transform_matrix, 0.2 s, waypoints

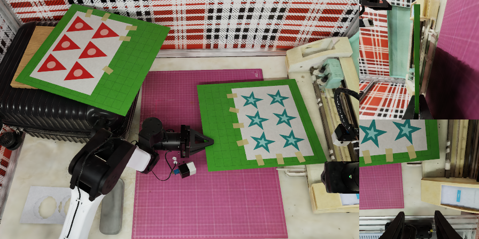R 210 -353 208, 25 0 -97, 1 -100 0, 43. L 359 -68 73, -3 -100 -2, -12 2 -99, 3. Camera 9 -13 902, 46 4 -89, 1 -100 -4
right matrix: 0.968 0.005 0.251 0.210 0.006 -1.000 -0.001 -0.353 0.251 0.002 -0.968 0.208; gripper: 0.043
left matrix: -0.993 -0.119 -0.028 0.359 0.026 0.022 -0.999 -0.068 0.119 -0.993 -0.018 0.073; gripper: 0.003

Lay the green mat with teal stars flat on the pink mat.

right matrix: 0.968 0.006 0.251 0.209 0.006 -1.000 0.000 -0.353 0.251 0.001 -0.968 0.208; gripper: 0.042
left matrix: -1.000 -0.015 -0.012 0.364 0.013 -0.027 -1.000 -0.066 0.015 -1.000 0.027 0.098; gripper: 0.000
